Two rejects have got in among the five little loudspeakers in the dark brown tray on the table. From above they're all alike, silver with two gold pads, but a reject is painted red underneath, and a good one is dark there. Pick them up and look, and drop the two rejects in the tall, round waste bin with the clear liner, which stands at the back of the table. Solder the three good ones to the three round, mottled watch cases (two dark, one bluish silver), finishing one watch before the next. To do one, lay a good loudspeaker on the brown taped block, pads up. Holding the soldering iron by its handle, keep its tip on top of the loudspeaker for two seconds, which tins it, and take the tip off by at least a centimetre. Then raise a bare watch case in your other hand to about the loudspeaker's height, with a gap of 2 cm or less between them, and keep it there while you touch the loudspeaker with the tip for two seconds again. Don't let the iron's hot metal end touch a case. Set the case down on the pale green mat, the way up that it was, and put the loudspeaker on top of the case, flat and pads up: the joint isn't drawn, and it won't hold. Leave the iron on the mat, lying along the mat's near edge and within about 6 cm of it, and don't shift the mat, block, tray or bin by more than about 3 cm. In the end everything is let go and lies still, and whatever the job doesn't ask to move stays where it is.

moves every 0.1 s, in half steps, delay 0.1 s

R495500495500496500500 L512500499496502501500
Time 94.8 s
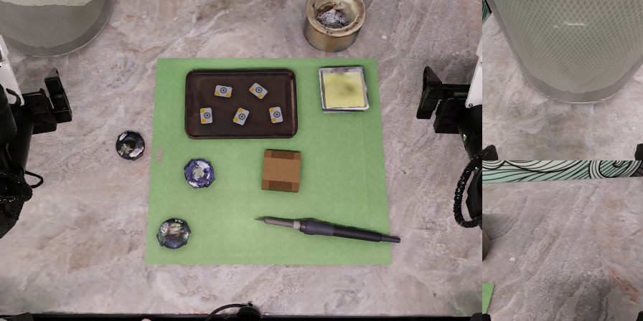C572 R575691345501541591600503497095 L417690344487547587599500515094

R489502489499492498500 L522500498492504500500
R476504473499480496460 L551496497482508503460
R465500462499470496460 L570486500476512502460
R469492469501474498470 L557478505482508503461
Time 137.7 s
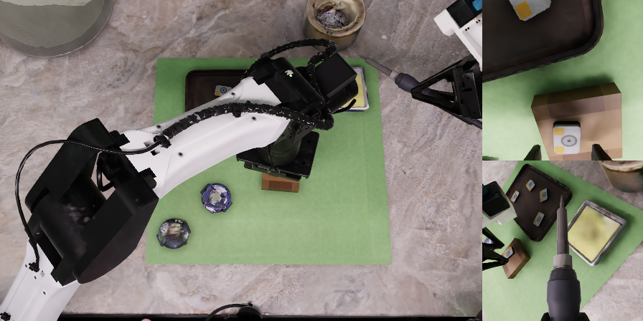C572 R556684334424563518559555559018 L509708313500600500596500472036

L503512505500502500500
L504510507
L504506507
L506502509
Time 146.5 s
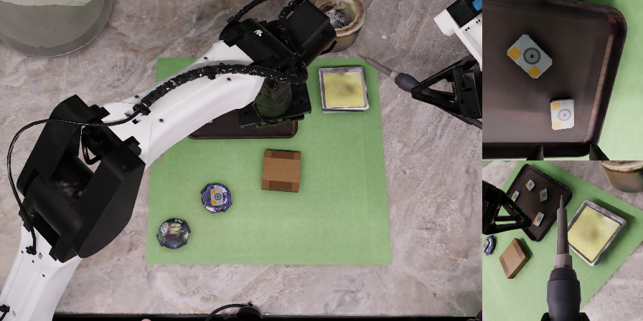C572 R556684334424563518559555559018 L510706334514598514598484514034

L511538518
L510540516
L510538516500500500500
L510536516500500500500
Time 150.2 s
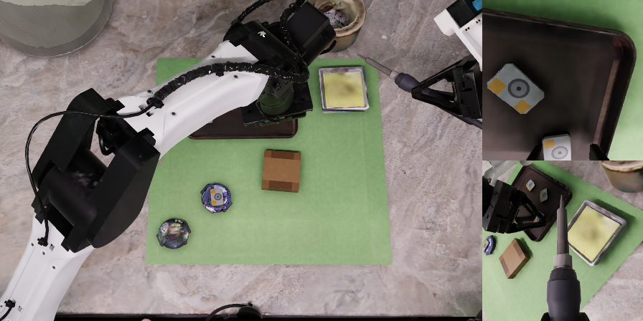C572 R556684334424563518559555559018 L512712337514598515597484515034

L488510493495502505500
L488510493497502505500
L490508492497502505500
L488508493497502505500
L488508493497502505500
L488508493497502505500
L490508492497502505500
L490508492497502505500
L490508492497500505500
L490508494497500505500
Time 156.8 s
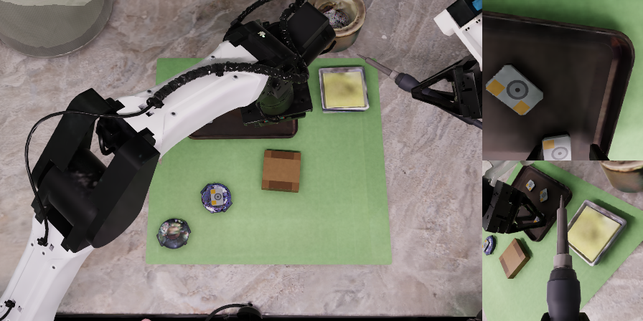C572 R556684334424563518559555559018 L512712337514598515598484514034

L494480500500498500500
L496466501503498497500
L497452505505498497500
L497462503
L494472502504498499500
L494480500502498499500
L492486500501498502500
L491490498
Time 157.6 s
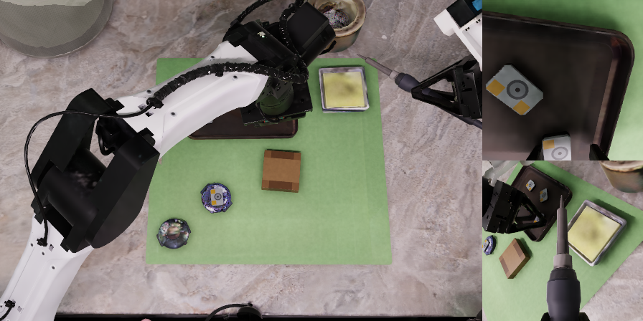C572 R556684334424563518559555559018 L512712337515598515598483514034

L491496498499498502500
L491500496
L489504497497498505500
L488508495495498505500
L488508495495498505500
L488508495495498505500
L488508495495498505500
L488508495495498505500
L488508495495498505500
L488508495495498505500
L488508495495498505500
L488508495495498505500
L488508495495498505500
L488508495495498505500
L488508495495498505500
L488508495495498505500
L488508495495498505500
L491494498499498502500
L494480500500498500500
L494466502502498499500
L497452503505498497500
L497462503
L494472502502498499500
L494480500
L492486500501498502500
L491490498499498502500
L491496498
L491498496497498505500
L489504497497498505500
L488508495495498505500
L488508495495498505500
L488508495495498505500
L488508495495498505500
L488508495495498505500
L488508495495498505500
L488508495495498505500
L488508495495498505500
L488508495495498505500
L488508495495498505500
L488508495495498505500
L488508495495498505500
L488508495495498505500
L488508495495498505500
L491500496497498505500
L491490498499498502500
L491490498500498508500
L491490498504496515500
L492490500508496523500
L492490500512496528500
L491488498511494526500
L491488498510492522500
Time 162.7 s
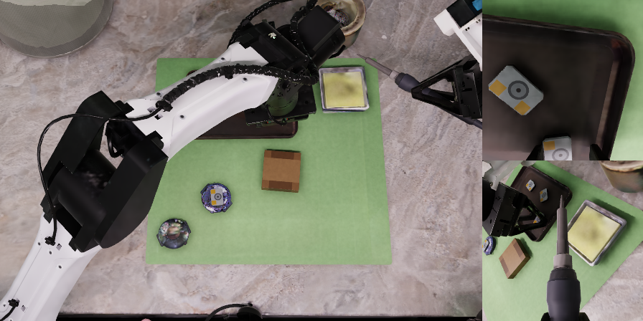C572 R556684334424563518559555559018 L512712337507598518599491513034

L491492496505492517500
L493496496503494512500
L493498496500494508500
L492500494500494506500
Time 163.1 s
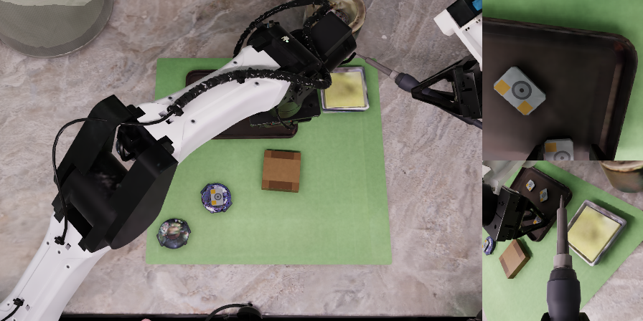C572 R556684334424563518559555559018 L511713338500598521599497513034

L495502495500494506500
L494504493500494506500
L494504493500494506500
L494504493500494506500
L494502493499494504500
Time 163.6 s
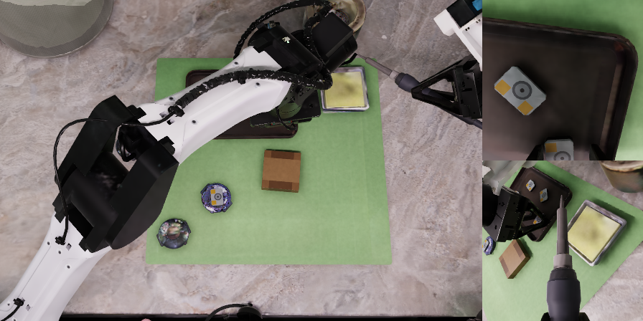C572 R556684334424563518559555559018 L511713338500598521599498513034

L494502493497494505500
L494504493497494505500
L494502493497494505500
L494502493499496504500
L494502493499496504500
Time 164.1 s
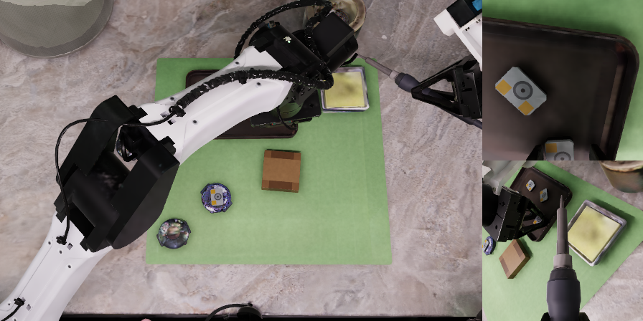C572 R556684334424563518559555559018 L511713338499598521599498514034

L494502493
L494504493
L494502493
L494502493
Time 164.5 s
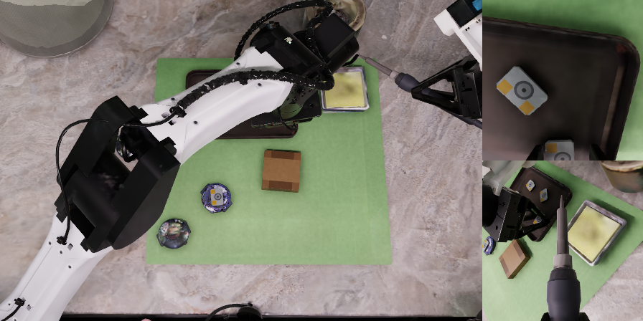C572 R556684334424563518559555559018 L511713338498598522599499515034

L494502493
L494502493
L496504493
L496506493
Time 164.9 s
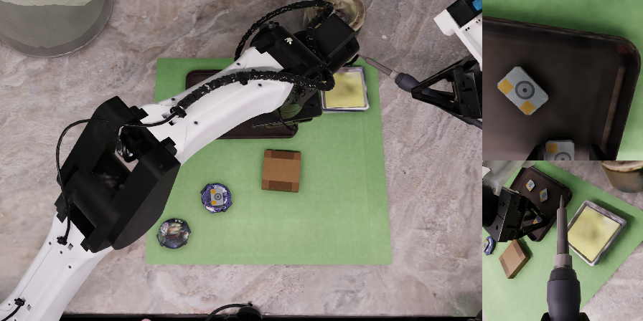C572 R556684334424563518559555559018 L511713338498598522599499515034

L496506493497500503476
L496504493497500503476
L500504494496500499487
L502504493496500499494
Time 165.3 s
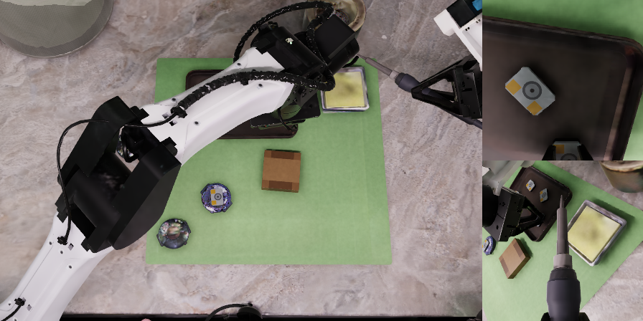C572 R556684334424563518559555559018 L510713338496597522599501516017

L502504493496500499494
L502504493496500499494
L505490497499500496504
L508476498500500494500
L511456501503500489500
L513436503507502486500
L513424501506502476500
L512410499503504464500
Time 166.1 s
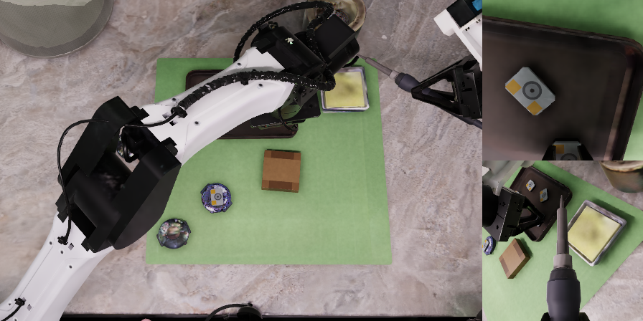C572 R556684334424563518559555559018 L510713338496597522599501516017

L509390495501506448500
L519370501503508435500
L532352504508512423500
L549362512515512434500
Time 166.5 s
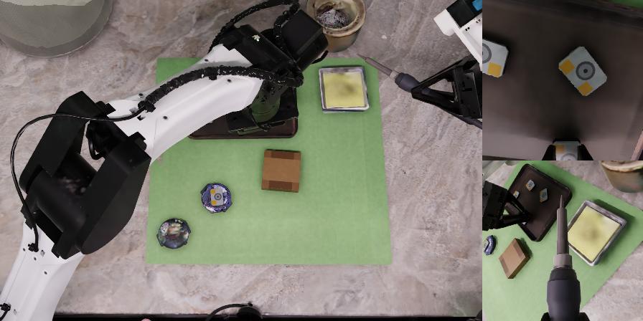C572 R556684334424563518559555559018 L503710334505599515598492519017

L552366507515516432500
L549370504514516430500
L536366495511516425500
L533356501515514426500
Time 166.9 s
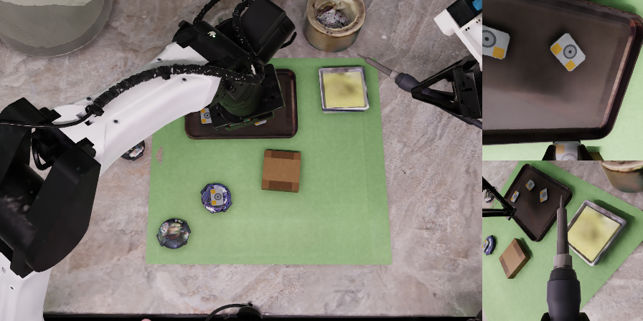C572 R556684334424563518559555559018 L503702332527596513594471520017

L541352506518516429500
L547366506521518439500
L547382504519518449500
L540396504520516459500
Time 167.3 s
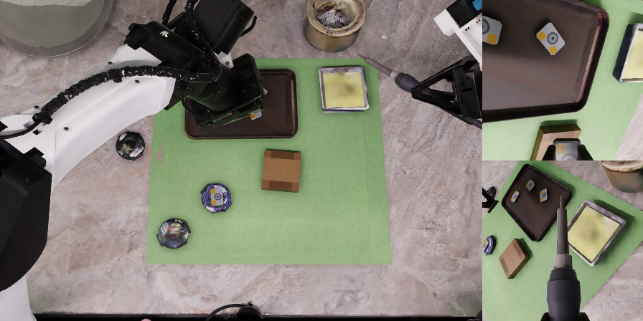C572 R556684334424563518559555559018 L502694332546588511586453521017

L537402507520514466500
L533404508523512469500
L532404510523510471500
L529404509524510473500
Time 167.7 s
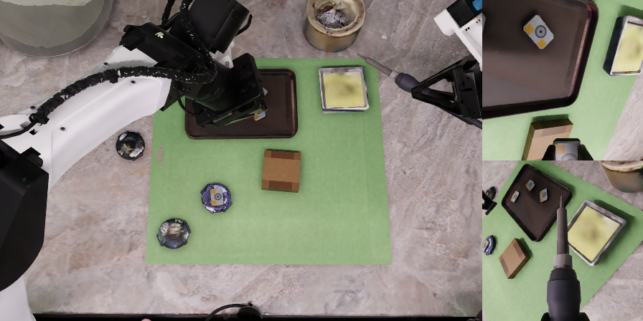C572 R556684334424563518559555559018 L503694331550586510583449520017

L530404511524510473500
L525412510520510476500
L519434507516506483500
L512464505510504491500
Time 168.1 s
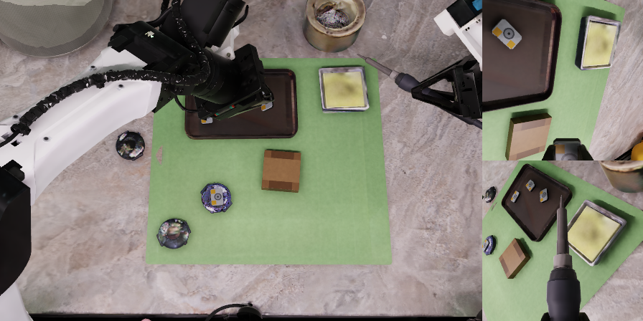C572 R556684334424563518559555559018 L506685332558580514579440514017

L505484505
L502494501
L501496502
L501496502
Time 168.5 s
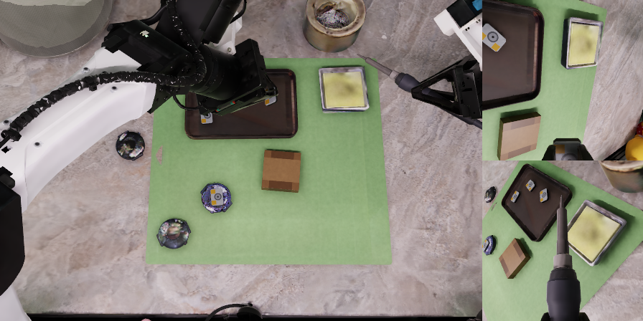C572 R556684334424563518559555559018 L507682332561578515577438511017

L501496502
L501496502
L501496502
L501496502
L501496502
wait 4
L500506494497500505500
L501512489496500509500
L502526477494500522500
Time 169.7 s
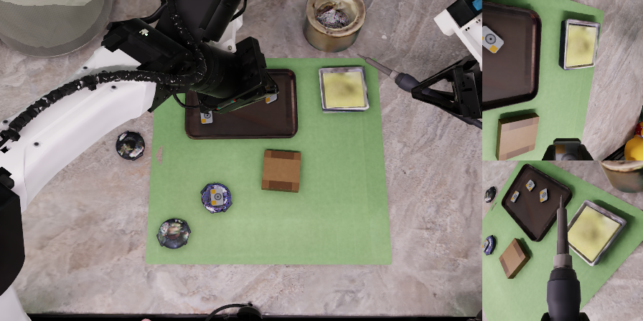C572 R556684334424563518559555559018 L507681333561578516577438511017

L501542467490500534500
L504562451488500547500
L500584444482498557500
L490602440478496564500
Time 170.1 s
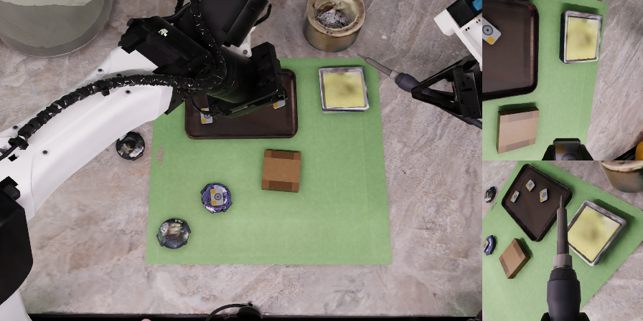C572 R556684334424563518559555559018 L510681329552584516584446508017

L482606441477494568500
L475600445479492568500
L471594446481490567500
L467590453483490560500
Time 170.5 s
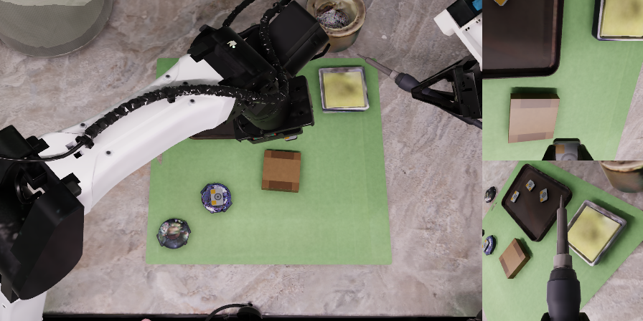C572 R556684334424563518559555559018 L514691321529595509595470509017

L462584458485490554500
L459570470487492543500
L461564477488492532500
L465556485490492525500
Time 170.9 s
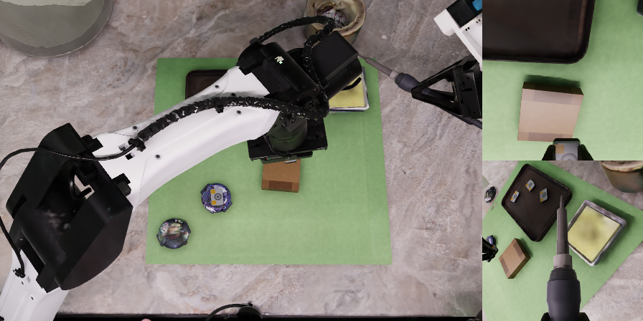C572 R556684334424563518559555559018 L514699316512599505599488510017

L469556484492494523500
L471560483489494522500
L468562482489494522500
L469558484489494520500
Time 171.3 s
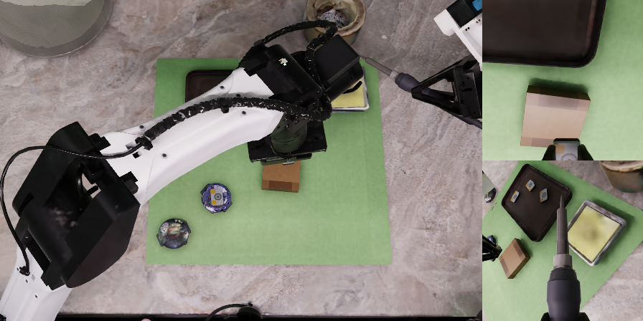C572 R556684334424563518559555559018 L513701316509599505599491511017

L471558483489494520500
L468562482487496522500
L470562479487496522500
L470556481489496520500
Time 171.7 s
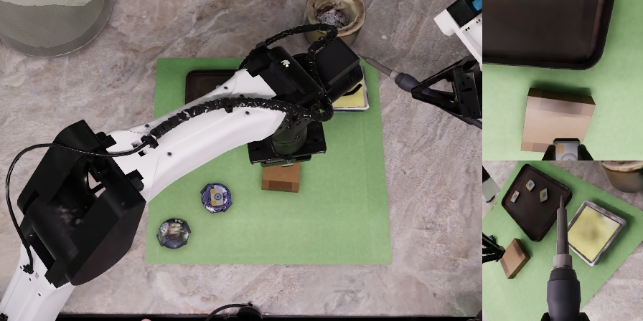C572 R556684334424563518559555559018 L513703316507600504599492511017

L473546483491496519500
L471542485492496517500
L471542485492496517500
L471542485492496517500
L473538484492496517500
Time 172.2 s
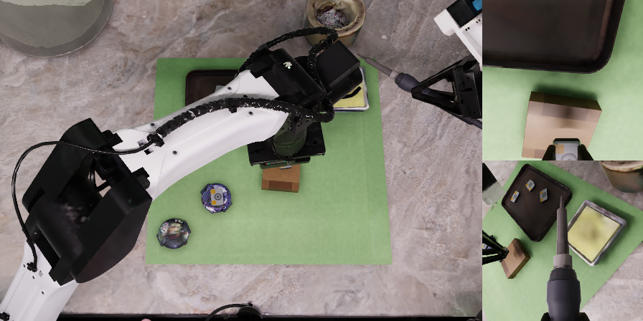C572 R556684334424563518559555559018 L512705316505600503599494512017

L478530487493496512500
L485514492496498507500
L493502496
L495500495
